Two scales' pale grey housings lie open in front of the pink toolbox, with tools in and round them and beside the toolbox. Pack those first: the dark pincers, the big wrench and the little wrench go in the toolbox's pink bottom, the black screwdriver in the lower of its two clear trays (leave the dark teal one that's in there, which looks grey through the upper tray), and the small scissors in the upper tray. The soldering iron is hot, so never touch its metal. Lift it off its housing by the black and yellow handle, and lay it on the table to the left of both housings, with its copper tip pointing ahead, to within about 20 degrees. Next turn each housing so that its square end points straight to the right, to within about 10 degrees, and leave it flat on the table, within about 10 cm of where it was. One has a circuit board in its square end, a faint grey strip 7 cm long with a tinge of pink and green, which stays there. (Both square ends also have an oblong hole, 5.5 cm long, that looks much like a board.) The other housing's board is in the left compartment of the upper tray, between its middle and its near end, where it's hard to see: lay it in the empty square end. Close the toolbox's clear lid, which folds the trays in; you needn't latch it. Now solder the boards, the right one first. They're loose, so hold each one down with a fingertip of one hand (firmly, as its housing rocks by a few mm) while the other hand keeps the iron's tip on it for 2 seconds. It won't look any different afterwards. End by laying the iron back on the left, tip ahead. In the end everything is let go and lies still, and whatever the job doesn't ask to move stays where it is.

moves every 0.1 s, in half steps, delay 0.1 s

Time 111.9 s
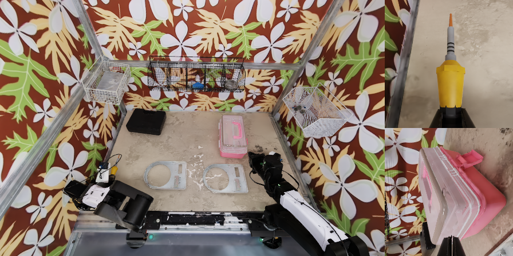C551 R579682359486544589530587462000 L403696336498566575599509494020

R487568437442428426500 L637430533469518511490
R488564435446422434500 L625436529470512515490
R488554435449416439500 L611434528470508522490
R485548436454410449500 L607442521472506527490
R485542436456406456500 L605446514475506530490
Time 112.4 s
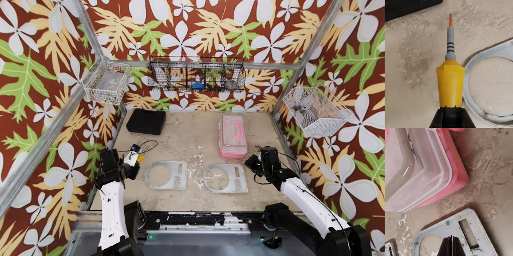C551 R576691351479577560577551462000 L436681345512578561591516461020

R486540434457402465500 L605460501477508530490
R483536436459398472500 L608470493481510532490
R482534433461394483500 L612482480484514530490
R482530433463392490500 L616490473487518527490
R484526434466398499500 L618492469489520522490
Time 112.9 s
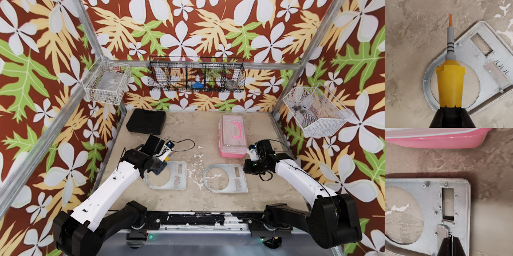C551 R574699342472594522596528503000 L466679342509592538572521434020

R483522437468402506500 L624492469491524516490
R487514445473424510500 L630492469490528511490
R488506454479442512500 L637494468489532509490
R491498463486464510500 L642496467485534506490
R492496472489478507500 L647498462484538503490
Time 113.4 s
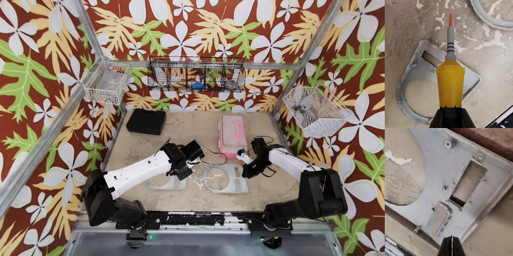C551 R572703336468595494584531543000 L494681334504597523549519415020

R493494477492488506500 L649498459481542500490
R494496479490494505500 L650498453479546499490
R496496482490496505500 L640498454480546498490
R496496482490498505500 L631498453480546498490
R497496484492498504500 L594496459484538497490
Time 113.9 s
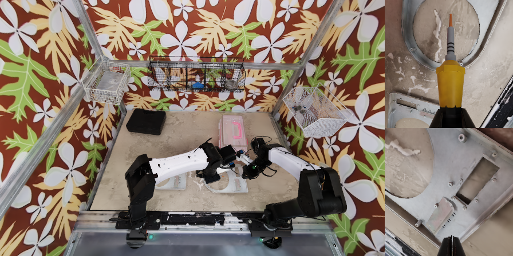C551 R572703335467594490581533549000 L525684328506599509524507403020

R497498489 L564492466488528498490
R498498493 L527488477492518499490
L511484485496512499490
L506486489499508497490
L505488491
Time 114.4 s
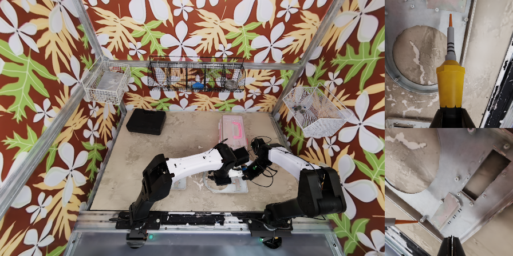C551 R571703333466593487580536548000 L536686324507600501511500401020

L506488494
L506488494
L506488496
L506488496
L505488497
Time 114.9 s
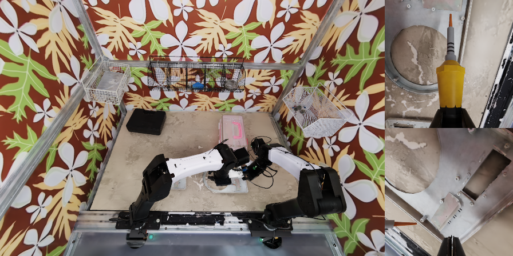C551 R571703333466593487580536548000 L536685323507600500509500400020

L502490501
L502492501
L500494500
L500494500
L500496500
L499496502
L499496502
L500496500
L500496500
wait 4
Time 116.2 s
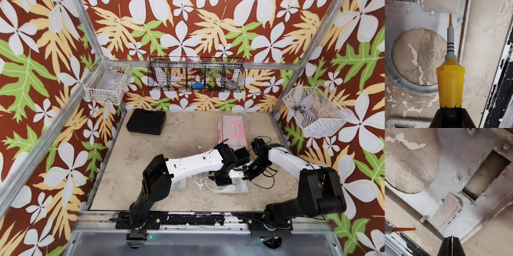C551 R571703333466593487580536548000 L536684323508600501508500400020

hold
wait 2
R494510500
R487522500
R479540499
R471558492
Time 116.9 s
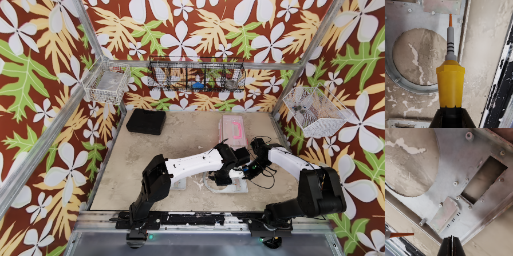C551 R570703334466593489580535549000 L536684323508600501508500400020

R476564490494502498500 L509516499
R483560494 L520532498
R492548499 L524546497
R496542499 L528560499
R497534495 L521568501
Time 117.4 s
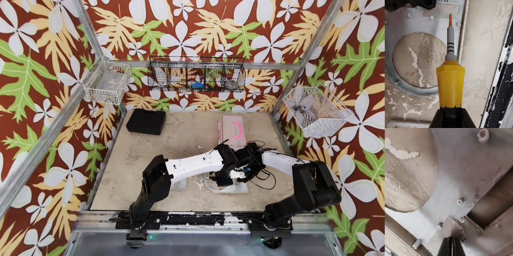C551 R567712334466593489580535549000 L538684323510599501507501400020

R499528491 L512574502497496508490
R499522489 L506570502497496508490
R500518487494498500500 L506564502498498506490
R501518485494498500500 L504554501498498506490
R501518485494498500500 L504550501498498506490
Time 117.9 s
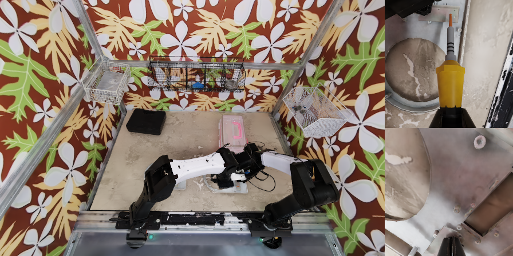C551 R567714335466593490580534548000 L540690322510599501508500400020

R501516485494500500500 L502544501497498508490
R501516484492500499500 L500542500497498508490
R501516484492500499500 L498542499497498509490
R501516484492498499500 L498542499497498508490
R501516484492498499500 L498538499497498508490
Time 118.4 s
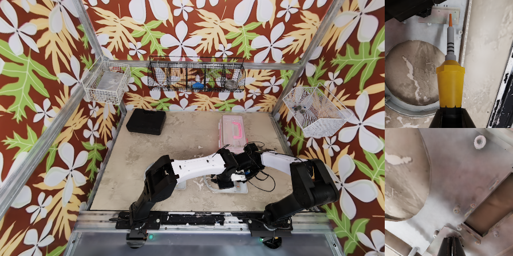C551 R567714335466593490580535548000 L541692323510599501508500400020

R501516484492500499500 L498524499
R501516484492500499500 L496514499
R501516484492500499500 L492512497
R501516484492498499500 L491512497
R501516484492498499500 L490510499
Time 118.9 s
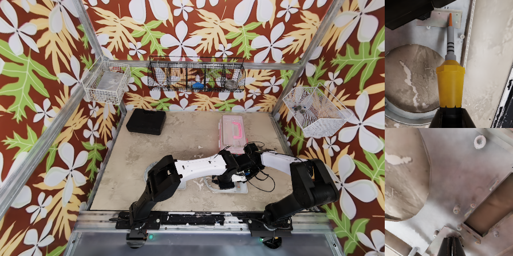C551 R567714335466593490580535548000 L542695323511599501509500400020

R501516484492498499500 L491510497
R501516484492500499500 L491510497
R501516484492500499500 L490510499
R501516484492500499500 L490510499
R501516484492498499500 L492510497
R501516484492498499500 L491508497
R501516484492500499500 L492508499
R501516484492500499500 L492508499
R501516484492500499500 L492508497
R501516484492498499500 L492508497
R501516484492498499500 L492508497
R501516484492498499500 L492508497
R501516484492500499500 L492508497
R501516484492500499500 L494506498
R501516484492500499500 L494506498
R501516484492498499500 L494506498
R501516484492498499500 L494506498
R501516484492498499500 L494506498
R501516484492500499500 L494506498
R501516484492500499500 L494504498
R501516484492500499500 L494504498
R501516484492498499500 L494504498
R501516484492498499500 L494504498
R501516484492498499500 L494504498
R501516484492500499500 L494504498
R501516484492500499500 L494502498
R501516484492500499500 L494502498
R501516484492498499500 L496502499
R501516484492498499500 L496502499
R501516484492498499500 L496502499
R501516484492500499500 L496502499
R501516484492500499500 L496502499
R501516484492500499500 L496500499
R501516484492498499500
R501516484492498499500
R501516484492500499500
R501516484492500499500 L496484499
R501516484492500499500 L496466499
R501516484492498499500 L485436499
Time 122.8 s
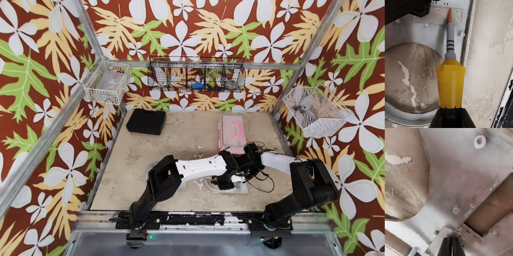C551 R567714335466593490580535548000 L541696323509600501509500400020

R501516484492498499500 L472406497
R501498484492498499500 L467398498
R501482484492500499500 L472398501504500493490
R501450485494500498500 L488408504507500485490
R500418487 L513408513511502474490
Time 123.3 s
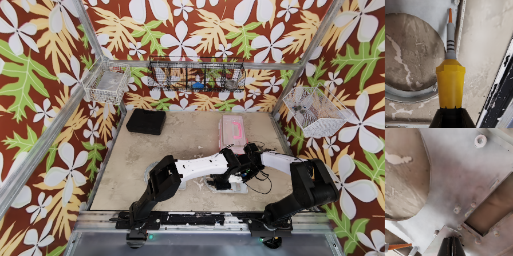C551 R567714334466593489580535548000 L533693320495600496509496401020

R500424494 L532410517511502466490
R502450494 L538412519512500464490
R504482482492500499500 L496406520512496464490
R504492482492500499500 L453396520514492465490
R490484491494500498500 L404394517512488470490
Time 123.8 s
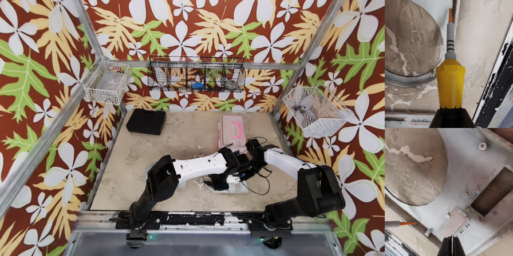C551 R566705334466593489580535548000 L529690319494600495509496401020

R478476495 L380404519512486477490
R434452503494502498500 L370426516510484482490
R395432512493506496500 L362446511509486486490
R365432514489510494500 L358464510508486488490
R358446514484516491500 L358476510508486488490
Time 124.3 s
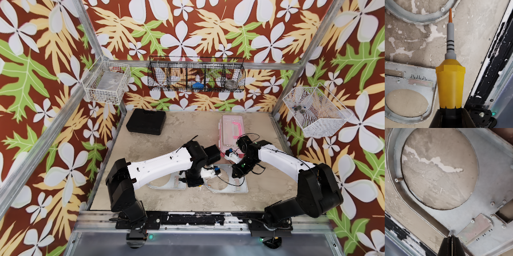C551 R554697335467593487578535551000 L500679319497600496520496402020

R360470508479520487500 L360492510510488489490
R360482510480522485500 L362504511511490491490
R359498512484522486500 L370512510511494491490
R358508514485520487500 L382514512513496492490
R361528513486520485500 L417508515514502490490
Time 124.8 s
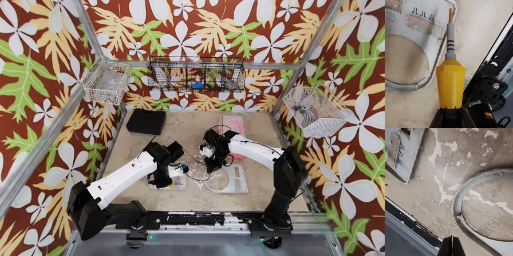C551 R521692337470593479582536545000 L467682319495600493535495406020

R362542515488518485500 L446502516516506490490
R374550513488516485500 L481494519516510490490
R384550512490514486500 L498490520516510490490
R417538508491512489500 L508486521518506489490
R448526504493510489500 L508486521518504489490
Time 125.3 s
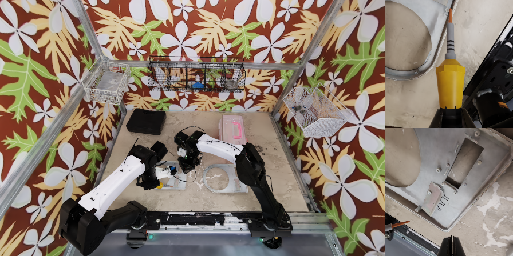C551 R492701340474593474586535537000 L456685318494600492534494406020

R484512499494508492500 L510486520518502489490
R498504499496506492500 L510486520518500489490
R505504497497504495500 L508488520516500490490
R503504499 L507492517511498493490
R500506500 L506496513506500496490
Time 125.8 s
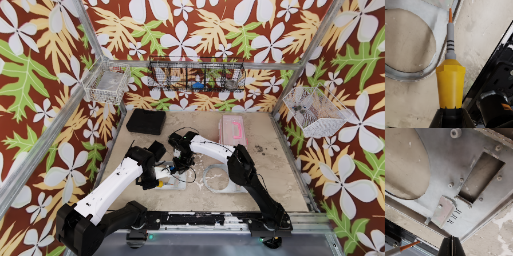C551 R487703340476593472588533533000 L457683319497600497533498406020

R500504500 L506498508
R500504500 L505498504
R500504500 L504498501
R499504502
hold
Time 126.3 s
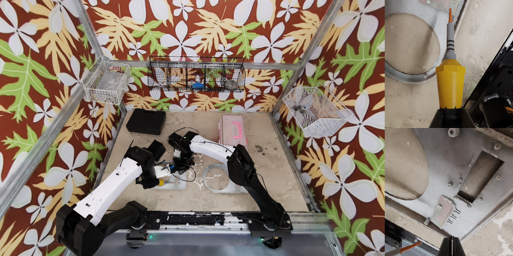C551 R488703340476593472589533532000 L457683320499600500533500405020

hold
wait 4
R495510496
R488520492
R477540486
R470556484
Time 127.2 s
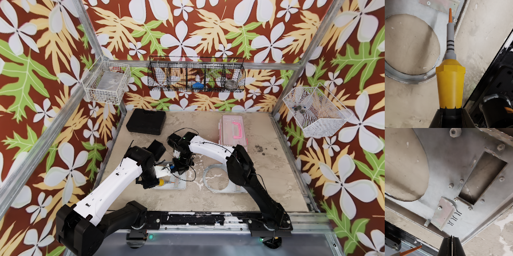C551 R487704340476593472589532533000 L457683320499600500533500405020

R475560487 L504516501
R484556491 L509534503
R494546498 L513548506
R497538503 L511560504
R499528504 L509554503
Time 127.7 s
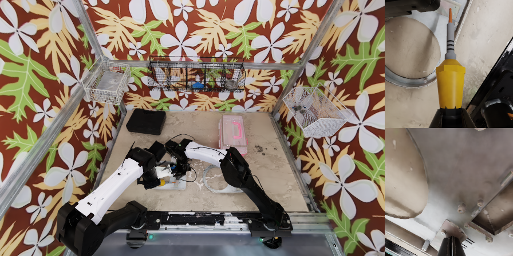C551 R483713337477593472589532533000 L458686321499600500532500405020

R501526503 L508546503
R502524501 L505538504
R502524501 L502536501
R504522501 L501530498
R504522501 L499526497
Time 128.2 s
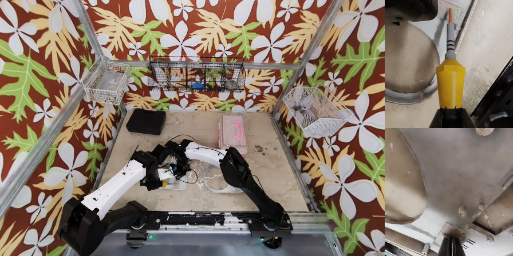C551 R483714337477593472589532533000 L459693322500600500533500405020

R504524501 L499520497
R502522501 L497518495
R502522501 L496516492
R504522501 L496516492
R504522501 L496514492
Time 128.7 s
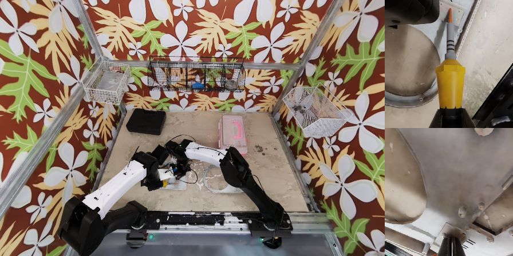C551 R483714337476593472589533533000 L460694322500600501533501406020

R502522501 L496512494
R502522501 L494512492
R504522501 L494512492
R504522501 L494512492496500505490
R504522501 L494512492496500505490
R502522501 L494512492496500505490
R504522501 L494512492
R504522501 L494512492
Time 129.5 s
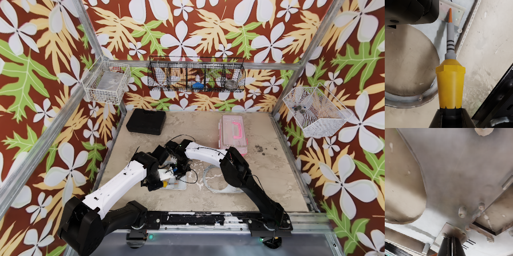C551 R483714337476593472589533533000 L460694322500600501534501406020

R504522501 L492512491
R504522501 L492512493
R504522501 L492514493496502505490
R504522501 L492514493496502505490
R504522501 L492512493
R504522501 L494512494
R504522501 L494512494
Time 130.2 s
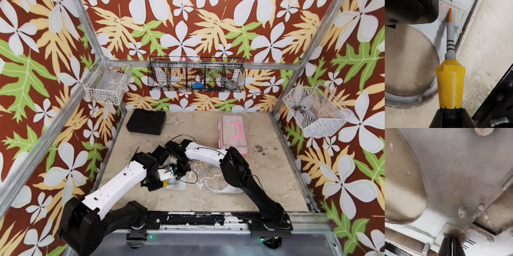C551 R483714337476593472589533533000 L460694322501600501534501406020

R504522501 L494512494
R504522501 L494512494
R504522501 L494512494
R502522501 L494512494
R504522501 L494512494
R504522501 L494512494
R504522501 L494512494
R504522501 L494512494
R504522501 L494512494
R502522501 L494512494
R504522501 L494510494
R504522501 L494510494
R504522501 L494512494
R504522501 L494512494
R502522501 L494512494
R504522501 L488496492
R504522501 L484480491
R504522501 L467456485
R504522501 L454432480
R504504501 L440418478
R504488501 L434416476
R504456501 L449442475497508501490
R501424503 L470466477495510503490
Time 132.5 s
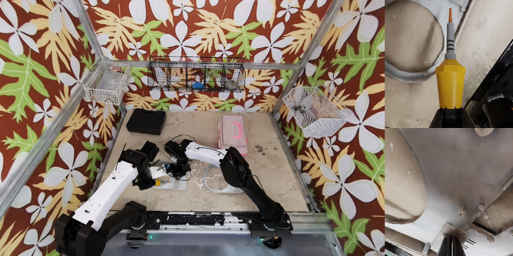C551 R483713337476593472589532533000 L451684320500600501537501407020

R499428502 L489482484497510503490
R504450499 L494484492500508500490
R513478492 L487482500506498500490
R513484492 L479478506511492499490
R516472497501502496500 L450480517524466497490
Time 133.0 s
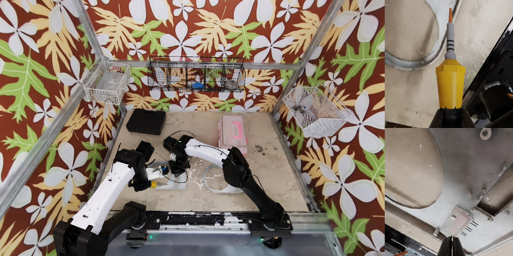C551 R482706338476593472589532533000 L449682318499600499536499407020

R523460499506504496500 L423484529537446496490
R561428506516512490500 L405500538547434490490
R596398509526522485500 L405516540551434487490
R629384517539530483500 L409528546551440481490
R644390529549536485500 L410528561556444478490
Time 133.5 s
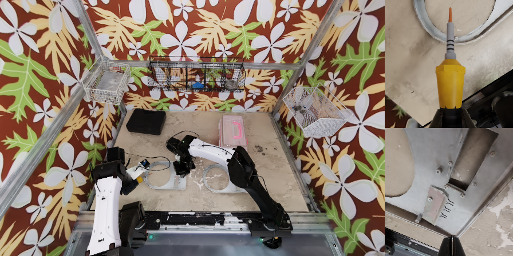C551 R492701336484596477593522530000 L431683319499598519575514435020

R657420535556542483500 L408526568561446476490
R661446543559544482500 L406522574565448475490
R649458545558544485500 L401530577567448470490
R636458547559542488500 L396534577570448468490
R601460544548534495500 L414546568561460476490
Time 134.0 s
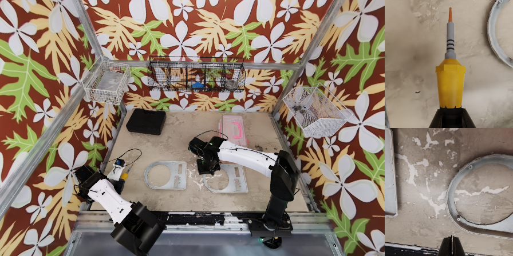C551 R524689337497600508599502512000 L414695325503589545598506481020

R572464538540526499500 L429550561551472487490
R538474532527516501500 L450546549540486501490
R520482523519510500500 L460540539530494510490
R509484518514506503500 L467530531523498514490
R508486515511504504500 L470524526519498513490
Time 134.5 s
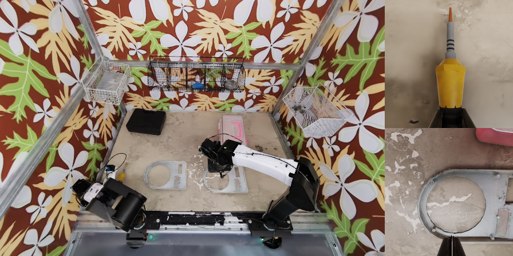C551 R535686340502597524600498501000 L407711330506580560600493498020

R508486513509504503500 L473510523517498512490
R507486511508504503500 L479502520514500509490
R506484508508504503500 L484498511510498508490
R504488506506502502500 L489496507507498504490
R503494503 L492496506505498504490
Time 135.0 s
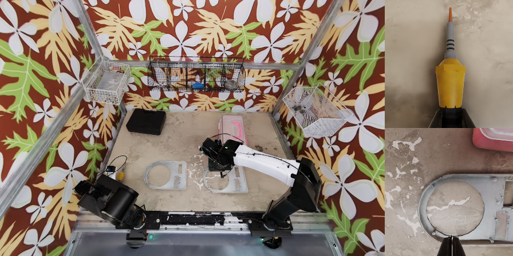C551 R535685342502596527600499499000 L404714332503576565600498498020

L494496504
L494496504
L494496504
L495496503
L497496503
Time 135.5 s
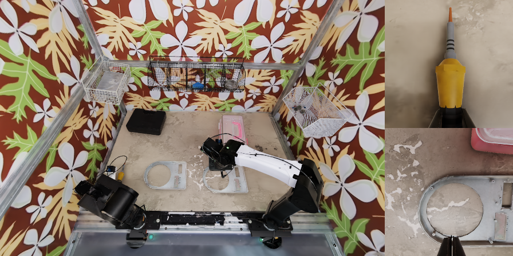C551 R536684342501596529600499499000 L404714333502576565600499498020

hold
hold
hold
hold
R500502500498500499540 L502498501503500499531
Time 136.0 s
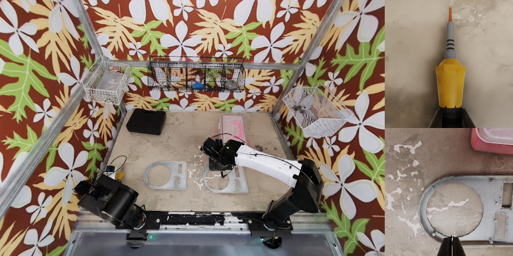C551 R536684342501596529600499499000 L403714333501575566600499499020

R498502499498500499540 L500498500501500498531
R498502499498500499524 L500500500500500500524
hold
hold
hold
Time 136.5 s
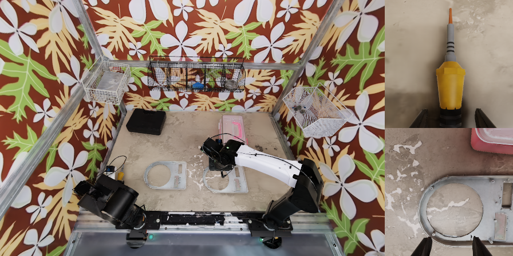C551 R536684342501596529600499499040 L403713333502574567600499499049

L501484498
L501466498
L501432498
L496408499
R497496501 L501402498
R497496501 L510412495495500490500
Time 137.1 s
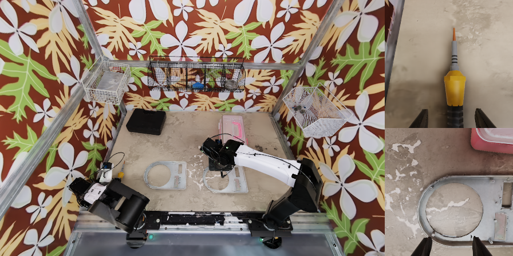C551 R536685342502596528600498499040 L401702334498573568600504499049

L520440492494500487500
L522460490494500485500
L521480492496500488500
L514488496496500492500
L507490498
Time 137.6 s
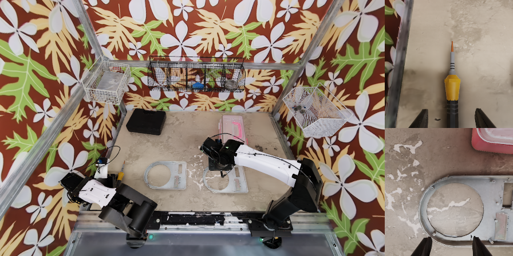C551 R535684342501596528600499499040 L403692333501575567600500499049

L502488501
L497488501
L497488501
L497490501
L497494501
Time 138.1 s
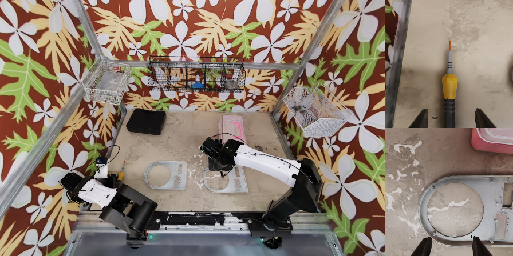C551 R535684342501596528600499499040 L403692333501575566600499499049

hold
hold
hold
hold
hold
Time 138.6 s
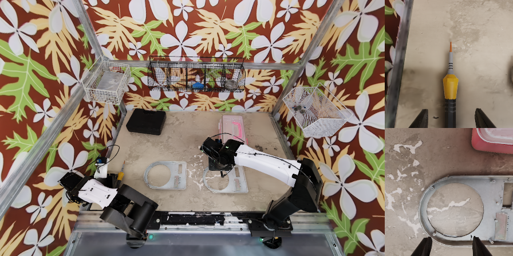C551 R535684342501596528600499499040 L403691333501575566600499499049

hold
hold
hold
hold
hold
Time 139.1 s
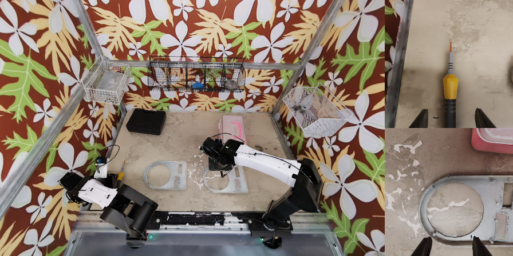C551 R535684342501596528600499499040 L403691333501575566600499499049

hold
hold
hold
hold
hold
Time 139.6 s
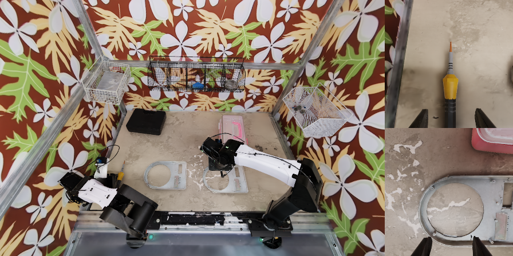C551 R535684342501596528600499499040 L403691333501575566600499499049

done
